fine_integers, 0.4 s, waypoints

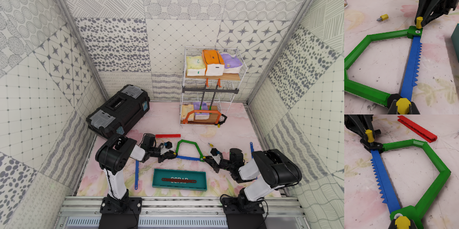R 238 -149 36, 45 79 -42, 86 -50 -2, 13. L 264 46 40, 8 -91 -41, -100 -10 1, 13. Camera -119 62 894, 63 -1 -78, 0 -100 1
23766,-14896,3569,-19742,-11128,-12378,1314,26373,4600,3981,16033,-14466,10228,1307

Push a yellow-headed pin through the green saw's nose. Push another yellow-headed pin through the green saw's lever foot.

24063,-14845,2772,-19586,-11241,-12719,0,26346,4651,2776,16041,-14501,10300,0
